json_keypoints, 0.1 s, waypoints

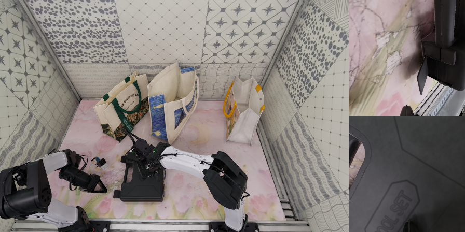R 223 57 80, 16 29 -94, 52 -84 -17, 0. L 145 250 47, -18 -67 -72, -20 -69 70, 0. Camera -112 -74 885, 63 2 -77, 1 -100 -1
{"right": {"points": [204.7, 22.2, 193.1, 218.3, 65.6, 81.6, 228.6, 48.9, 78.1]}, "left": {"points": [166.6, 330.6, 133.1, 142.9, 242.7, 54.3, 146.9, 256.5, 40.3]}}

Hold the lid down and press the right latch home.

{"right": {"points": [203.3, 19.0, 169.9, 214.0, 58.9, 56.8, 224.1, 41.9, 53.6]}, "left": {"points": [167.6, 324.1, 104.1, 143.8, 235.3, 26.3, 147.4, 249.0, 12.1]}}
